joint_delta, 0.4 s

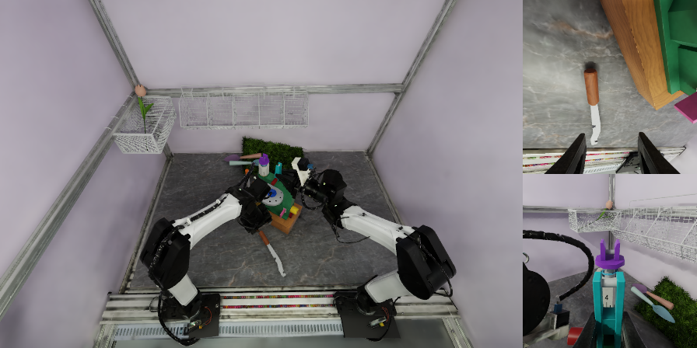R joints 30 85 51 36 -29 0, 367 -18 293, 55 84 1, 84 -55 0, 21. L joints -44 95 73 -53 12 -70, 250 48 119, 5 -33 -94, 47 -83 31, 45. Camera -113 59 888, 63 -1 -78, -2 -100 0

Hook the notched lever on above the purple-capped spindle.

R500500500500500500493 L417588542434364412501
